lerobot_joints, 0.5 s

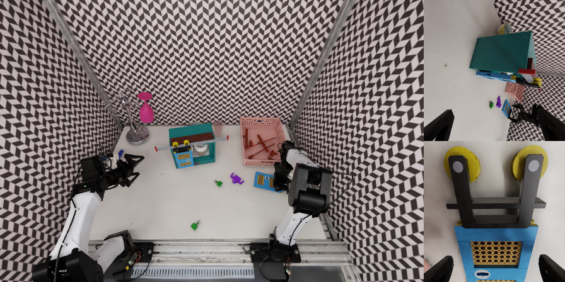R joints -14 103 68 -54 -1 91, 310 -378 38, 0 1 -100, -97 26 0, 93. L joints 17 57 45 -31 43 -47, 295 275 206, 71 -49 -50, 31 -42 85, 93. Camera -119 -55 878, 64 1 -77, 0 -100 -1
{"right_j1.pos": -13.7, "right_j2.pos": 103.3, "right_j3.pos": 68.3, "right_j4.pos": -54.1, "right_j5.pos": -0.7, "right_j6.pos": 91.2, "right_grip.pos": 99, "left_j1.pos": 17.0, "left_j2.pos": 57.1, "left_j3.pos": 44.5, "left_j4.pos": -30.6, "left_j5.pos": 42.9, "left_j6.pos": -47.2, "left_grip.pos": 100}

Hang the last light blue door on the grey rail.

{"right_j1.pos": -13.7, "right_j2.pos": 105.2, "right_j3.pos": 66.2, "right_j4.pos": -50.7, "right_j5.pos": -0.5, "right_j6.pos": 91.3, "right_grip.pos": 100, "left_j1.pos": 17.0, "left_j2.pos": 57.1, "left_j3.pos": 44.5, "left_j4.pos": -30.6, "left_j5.pos": 42.9, "left_j6.pos": -47.2, "left_grip.pos": 100}
